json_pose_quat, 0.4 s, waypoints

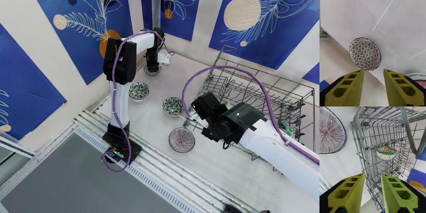R 216 -32 199, 56 1 -83, 82 -9 56, 32. L 441 420 119, 26 21 -94, -73 -60 -33, 38. Camera -129 6 708, 49 31 -82, 54 -84 0
{"right": {"position": [0.216, -0.032, 0.199], "rotation": [0.197, 0.705, 0.645, 0.220], "gripper": 0.032}, "left": {"position": [0.441, 0.420, 0.119], "rotation": [0.151, -0.891, 0.421, -0.075], "gripper": 0.038}}

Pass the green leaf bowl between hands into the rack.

{"right": {"position": [0.200, -0.003, 0.203], "rotation": [0.168, 0.648, 0.687, 0.283]}, "left": {"position": [0.440, 0.420, 0.119], "rotation": [0.151, -0.891, 0.421, -0.074]}}
